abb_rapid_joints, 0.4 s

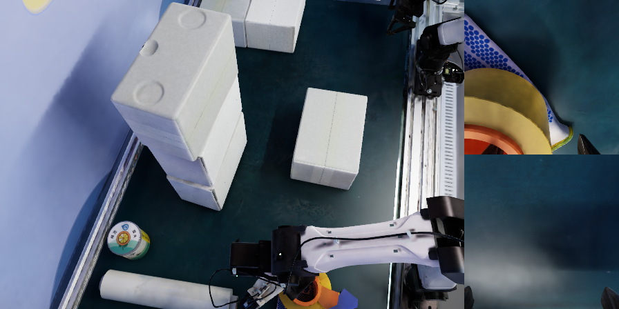R joints -59 52 33 -59 -19 -57, 126 -412 86, 36 1 -93, 0 -100 -1, 95. L joints 13 100 67 -57 0 -43, 294 369 68, -1 0 -100, 82 -57 -1, 59. Camera 304 477 896, 19 -40 -90, -96 -25 -10
T_ROB_R: MoveAbsJ [-59.2,52.1,33.3,-58.6,-18.7,-57.5], vmax, fine, tool0;
T_ROB_R: g_MoveTo 95.4;
T_ROB_L: MoveAbsJ [12.8,100.1,67.3,-57.0,-0.1,-42.9], vmax, fine, tool0;
T_ROB_L: g_MoveTo 58.9;

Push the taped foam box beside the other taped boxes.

T_ROB_R: g_MoveTo 96.5;
T_ROB_L: MoveAbsJ [7.7,92.5,70.1,-65.2,1.9,-25.4], vmax, fine, tool0;
T_ROB_L: g_MoveTo 59.8;
